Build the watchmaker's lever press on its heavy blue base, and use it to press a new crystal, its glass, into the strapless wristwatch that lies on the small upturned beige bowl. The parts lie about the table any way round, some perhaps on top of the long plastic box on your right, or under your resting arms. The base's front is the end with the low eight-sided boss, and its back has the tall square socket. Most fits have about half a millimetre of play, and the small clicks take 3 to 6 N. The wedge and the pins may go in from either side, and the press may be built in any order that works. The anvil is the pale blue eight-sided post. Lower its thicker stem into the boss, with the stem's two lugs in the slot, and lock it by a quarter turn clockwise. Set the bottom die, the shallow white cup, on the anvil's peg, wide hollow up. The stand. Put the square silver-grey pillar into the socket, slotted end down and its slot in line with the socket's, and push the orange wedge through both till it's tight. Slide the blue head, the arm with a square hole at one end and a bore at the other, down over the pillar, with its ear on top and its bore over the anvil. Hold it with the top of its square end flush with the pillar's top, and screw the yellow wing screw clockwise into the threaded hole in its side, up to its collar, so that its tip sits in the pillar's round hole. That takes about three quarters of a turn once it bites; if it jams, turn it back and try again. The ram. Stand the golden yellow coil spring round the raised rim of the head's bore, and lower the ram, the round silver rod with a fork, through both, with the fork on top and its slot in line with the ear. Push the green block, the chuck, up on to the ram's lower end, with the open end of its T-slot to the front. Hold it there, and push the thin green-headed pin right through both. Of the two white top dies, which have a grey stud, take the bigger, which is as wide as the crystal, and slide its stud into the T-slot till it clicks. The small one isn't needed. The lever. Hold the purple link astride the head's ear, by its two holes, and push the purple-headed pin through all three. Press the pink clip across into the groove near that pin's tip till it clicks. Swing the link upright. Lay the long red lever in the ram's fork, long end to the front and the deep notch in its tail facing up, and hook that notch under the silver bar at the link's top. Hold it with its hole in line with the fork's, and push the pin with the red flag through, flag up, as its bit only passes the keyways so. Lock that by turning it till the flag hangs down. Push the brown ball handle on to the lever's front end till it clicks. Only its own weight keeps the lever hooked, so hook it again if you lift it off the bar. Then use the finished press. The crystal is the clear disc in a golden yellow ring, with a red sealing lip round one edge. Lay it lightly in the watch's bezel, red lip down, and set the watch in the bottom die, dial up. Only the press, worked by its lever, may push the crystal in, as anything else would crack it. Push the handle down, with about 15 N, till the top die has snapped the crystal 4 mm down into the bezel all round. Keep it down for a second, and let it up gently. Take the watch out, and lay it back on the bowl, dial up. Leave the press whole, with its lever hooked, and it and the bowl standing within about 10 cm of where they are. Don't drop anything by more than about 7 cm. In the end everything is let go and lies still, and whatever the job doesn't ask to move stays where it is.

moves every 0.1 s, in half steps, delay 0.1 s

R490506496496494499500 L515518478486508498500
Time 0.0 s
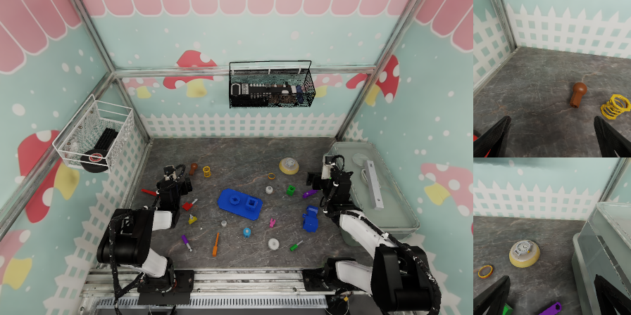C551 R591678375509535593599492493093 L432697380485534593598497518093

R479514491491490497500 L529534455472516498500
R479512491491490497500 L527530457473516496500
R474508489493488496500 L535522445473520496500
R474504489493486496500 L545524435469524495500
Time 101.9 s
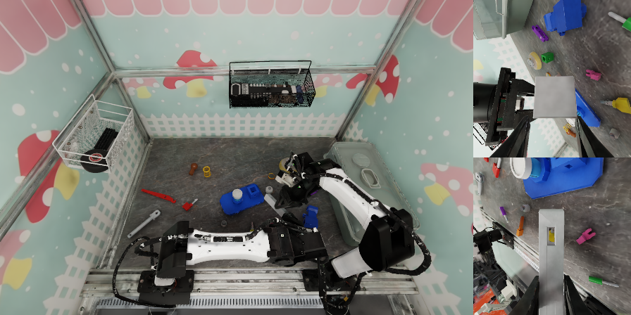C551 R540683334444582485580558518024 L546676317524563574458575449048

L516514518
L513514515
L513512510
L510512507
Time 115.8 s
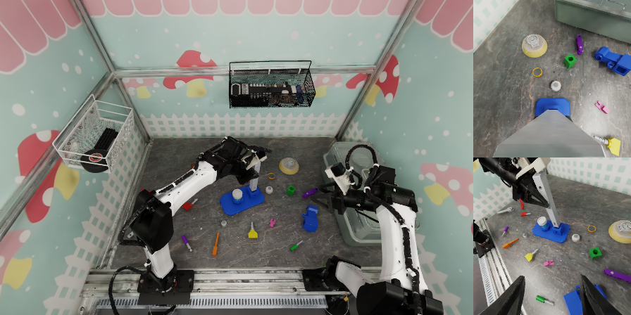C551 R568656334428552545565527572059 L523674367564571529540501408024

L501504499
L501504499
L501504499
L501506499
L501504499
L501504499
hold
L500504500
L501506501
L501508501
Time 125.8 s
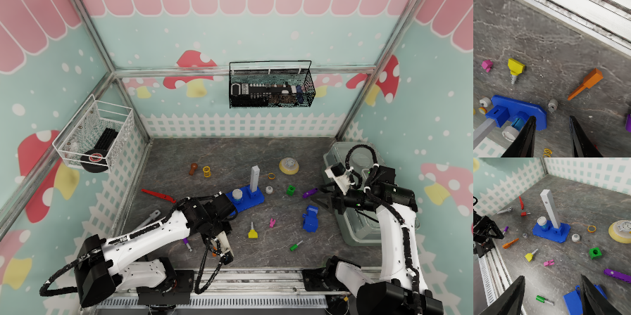C551 R568656334428553545565527572059 L488696310525596513411528463034

L442538448512538539500
L442538453514538538500
L448526470511526532500
L451524476511524529500
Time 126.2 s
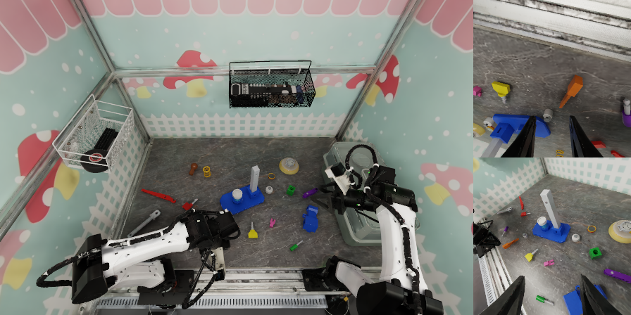C551 R568656334428553545565527572059 L485702302516597516403519484034

L457522481511524529500
L457524481509524528500
L460524484509522528500
L460522490508520527500
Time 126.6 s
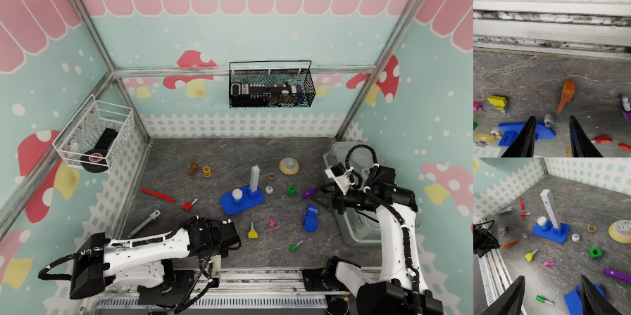C551 R568656334428553545565527572059 L483705300512597520401513498034

L463522490506520528500
L462520491505516527500
L462520491503514525500
L459520491503512525500
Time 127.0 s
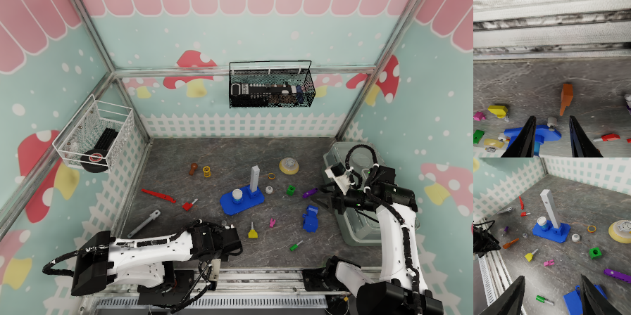C551 R568656334428553545565527572059 L483707299510597523401508508034

L459518491502508524500
L460512492501506523500
L460508492499502521500
L460506492500502520500
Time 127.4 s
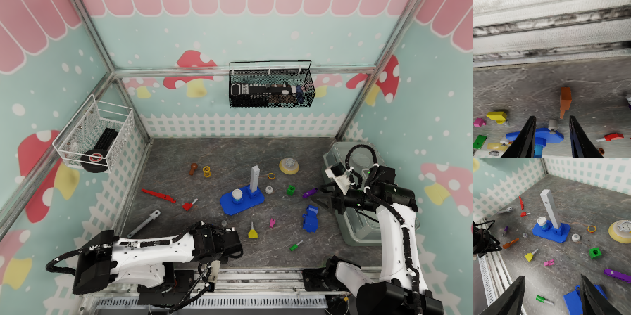C551 R568656334428553545565527572059 L482709299508597524401506512034

L460506492500500520500
L460504492499500518500
L463504492499500518500
L467504494498500517500
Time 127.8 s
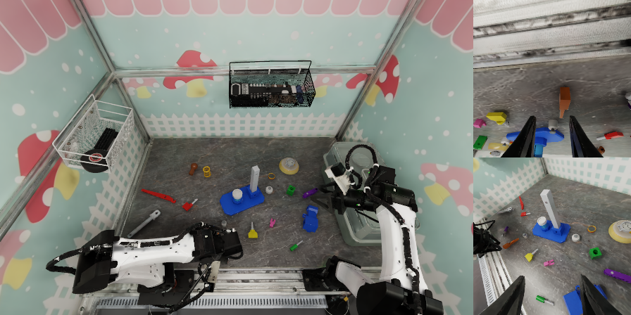C551 R568656334428553545565527572059 L482709299507597524401504513034

L474504495498500514500
L482502496497500509500
L491498497
hold
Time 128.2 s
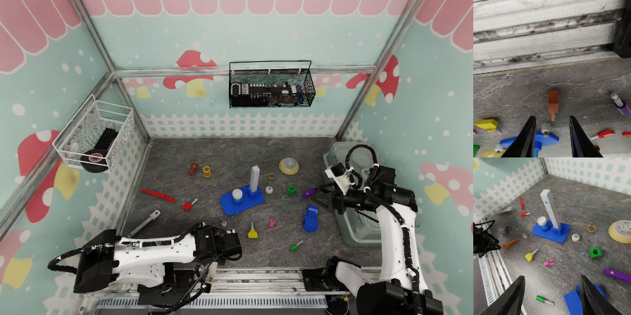C551 R568656334428553545565527572059 L478710298500597523401497513034

hold
L504498501
L506498500
L506498500
L506498500
L506498503
L506498503
L506498503
L504498501
L504498501
